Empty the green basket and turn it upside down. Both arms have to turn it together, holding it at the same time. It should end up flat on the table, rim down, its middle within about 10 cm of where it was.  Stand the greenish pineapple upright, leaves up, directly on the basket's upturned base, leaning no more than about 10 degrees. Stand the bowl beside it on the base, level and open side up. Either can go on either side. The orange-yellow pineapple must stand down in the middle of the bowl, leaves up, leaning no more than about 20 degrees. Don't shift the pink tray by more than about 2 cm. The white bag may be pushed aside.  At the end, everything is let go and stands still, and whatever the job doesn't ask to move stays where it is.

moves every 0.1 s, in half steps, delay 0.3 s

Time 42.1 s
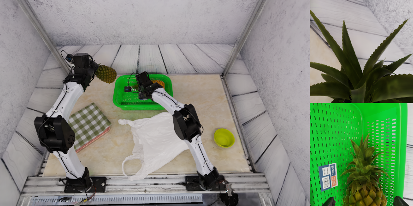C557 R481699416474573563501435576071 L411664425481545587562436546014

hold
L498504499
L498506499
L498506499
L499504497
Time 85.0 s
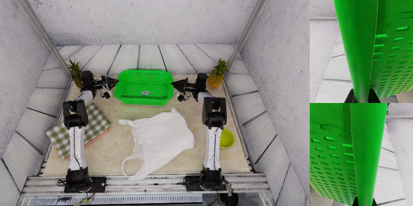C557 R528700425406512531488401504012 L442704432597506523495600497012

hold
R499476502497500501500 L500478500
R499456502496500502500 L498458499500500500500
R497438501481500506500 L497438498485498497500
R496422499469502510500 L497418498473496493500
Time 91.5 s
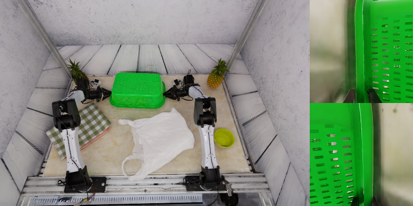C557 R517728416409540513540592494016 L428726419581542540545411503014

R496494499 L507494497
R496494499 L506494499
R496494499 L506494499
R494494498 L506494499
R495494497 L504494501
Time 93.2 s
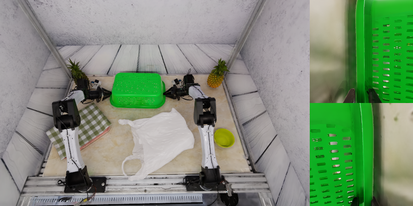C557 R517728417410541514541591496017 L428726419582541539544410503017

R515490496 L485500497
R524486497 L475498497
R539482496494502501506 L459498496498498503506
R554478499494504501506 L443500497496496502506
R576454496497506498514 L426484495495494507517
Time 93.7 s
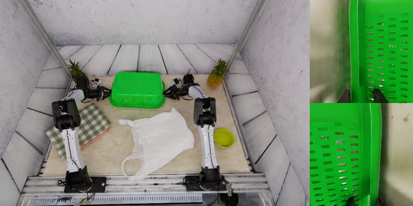C557 R517727417409540513540592499026 L429723419583539538542409501026

R593434492497510498510 L412468493496490512513
R605432475500516490506 L410454489500486522523
R606426456501520484500 L421450484504482529517
R599424445506522477500 L434446479507482536510
R578440464508520479500 L440446485509482536500
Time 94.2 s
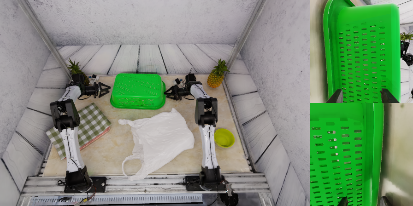C557 R521725414409541511541591498041 L425714420586536537540408496047

R580456468510522475500 L438442491513480541515
R588470464508524474500 L434452490512476542515
R599474449503528471500 L430458488510474546508
R590468468505526475500 L430466495510476541500
R589462469509526472500 L428462499514474544510
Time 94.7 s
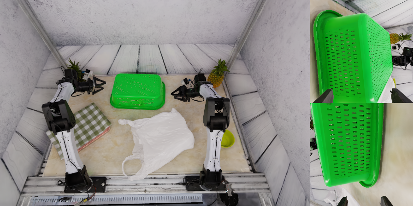C557 R532714402414549517549587497041 L421700417581540542548413490075

R589468462509526472500 L426464498514472544510
R596474445506528470500 L423462495514470546505
R589476459505526475500 L425466499512472542500
R591474461507526473500 L423466502515472542500
R591480453505526472500 L420472503516470543500
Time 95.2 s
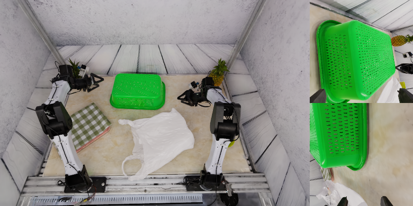C557 R542709392422558526558581495041 L419692416574546549559420486084

R597482438503528471500 L417470501517468546500
R586482450504526473500 L418474502515468542500
R586482450504526473500 L416468505518468541504
R586488443502528472500 L414472504518466541505
R594492431501530471500 L413474503519464543500
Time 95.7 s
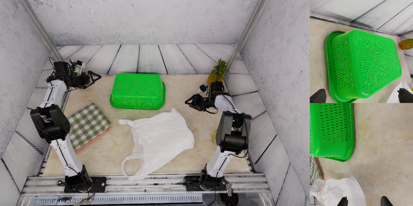C557 R553705382433565535568573493041 L415684415565550557569430482084

R584492442500528476500 L414478504517466539500
R584490442501526474500 L413474506519464540500
R586496436498528474500 L411474506520462541500
R591498422498530472500 L408474502522460542500
R579496435497526476500 L410474503520462538500
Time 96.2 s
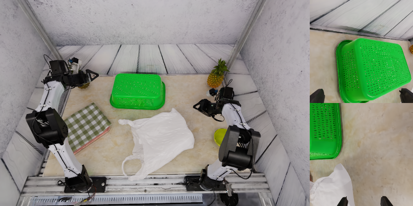C557 R563700372446571545576564490041 L411679415555552566578441480088

R577498434498526474500 L409472505521462539500
R581502429498526474500 L406474506524460539500
R590506416497530473500 L404476502523458540500
R577502431496526478500 L410476503521460536500
R572504431497526476500 L407472504524458536500
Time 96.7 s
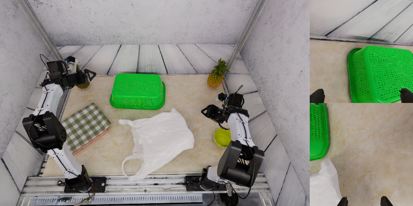C557 R573698362460575552583554485041 L407676416543551574586453482088

R574508425497526476500 L407474501527458535500
R583510412495530475500 L407478497527456538500
R570506427496526478500 L411474499525458534500
R566508429496524478500 L410474501528456534500
R568514423496524478500 L406478498529454532500
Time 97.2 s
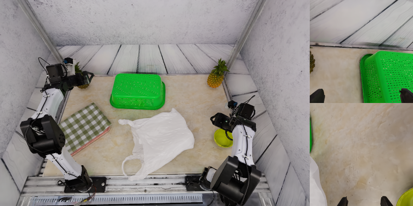C557 R584697350476578558587544478041 L402676415531548582593465486088

R579516411497528476500 L402484493530452533500
R564512425498524479500 L409480495527456531500
R559516429498522479500 L407478494530454531500
R563522427498522479500 L405480490532452532500
R573526419499526477500 L403488486534450531500
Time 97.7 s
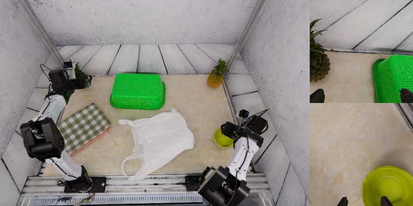C557 R596696338493578563589533469041 L397679415518543589597476492088

R558518438499522480500 L407482487529454528500
R538528470500514486500 L404480487532452527500
R525536493501508491500 L405482486534450528500
R523546499501510496500 L405492483532450527500
R523540499499510497500 L408496482527452524500
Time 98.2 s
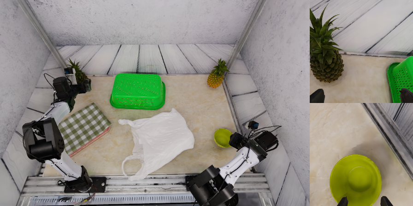C557 R606700327509578562589522460041 L392684414505534594599486500088

R523524499501512496500 L410492493524456519500
R522510493501514496500 L415496500519458515500
R520504489501514496500 L420500500514462512500
R516506487498514499500 L422502500510464510500
R515508486497514501500 L423500498510464510500
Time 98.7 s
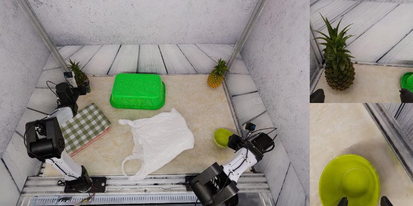C557 R607706328509577563590521462041 L387684415494521598600495507088

R513508485497514501500 L424496501510464510500
R513506485497514501500 L424492501510466510500
R511504488499512502500 L426484498509466508500
R508498491500508500500 L430480493509468508500
R506498495 L429480490509468508500
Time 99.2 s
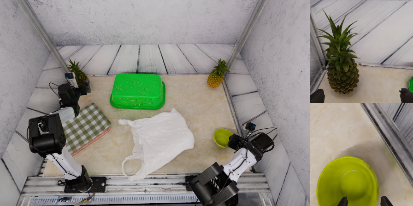C557 R607707328511577563590520461041 L386687417491519598599497510088

L430484488507468507500
L430484488507468507500
L439488489505470506500
L446492490504474505500
L457498492502478504500
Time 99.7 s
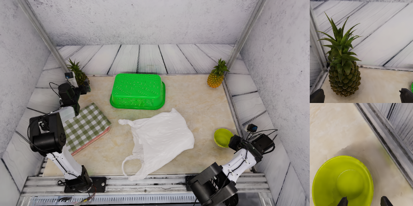C557 R609707327514577562588519457041 L384686418489517598599498511088

L471502492501484503500
L483506496500490500500
L492506497
L497510498
L501508498
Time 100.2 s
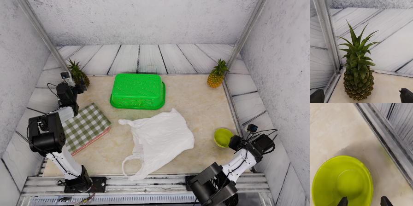C557 R609707327514577562588519457041 L377684417478513597597500523088

L501508498
L504506498
L504506498
L504506498
L504506498
L501506498
L501504498
hold
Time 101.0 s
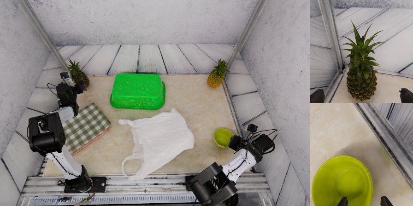C557 R609707327514577562588519456041 L376684417476513596597500524088

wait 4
R503518507 L492504529
R505536511 L485506557
R510550514 L478508584
R516550519 L475502592
R520530521503502495500 L482496568
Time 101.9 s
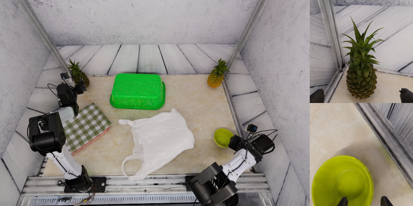C557 R609708327513577562588520457041 L376686418476514596597500524088

R521522522504502491500 L483498566
R521520522504502491500 L481504572
R517518517503502492500 L484504565
R517518514 L485510560
R517514514502502494500 L485512557
